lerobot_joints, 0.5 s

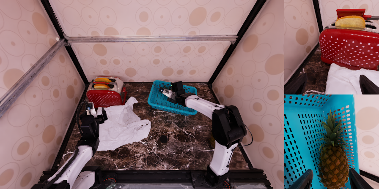R joints 25 113 81 -13 18 -55, 515 -168 117, 74 -4 -68, 62 -37 70, 60. L joints 1 59 19 26 -15 0, 338 351 172, 93 27 -26, 26 -96 -6, 89. Camera -53 64 796, 64 0 -77, -1 -100 0
{"right_j1.pos": 25.0, "right_j2.pos": 113.2, "right_j3.pos": 81.3, "right_j4.pos": -12.6, "right_j5.pos": 17.7, "right_j6.pos": -54.6, "right_grip.pos": 67, "left_j1.pos": 1.1, "left_j2.pos": 59.4, "left_j3.pos": 18.5, "left_j4.pos": 25.9, "left_j5.pos": -14.6, "left_j6.pos": -0.1, "left_grip.pos": 100}

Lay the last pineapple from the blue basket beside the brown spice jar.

{"right_j1.pos": 24.8, "right_j2.pos": 120.3, "right_j3.pos": 85.9, "right_j4.pos": -6.4, "right_j5.pos": 14.3, "right_j6.pos": -60.2, "right_grip.pos": 68, "left_j1.pos": 1.1, "left_j2.pos": 59.4, "left_j3.pos": 18.5, "left_j4.pos": 25.9, "left_j5.pos": -14.6, "left_j6.pos": -0.1, "left_grip.pos": 100}
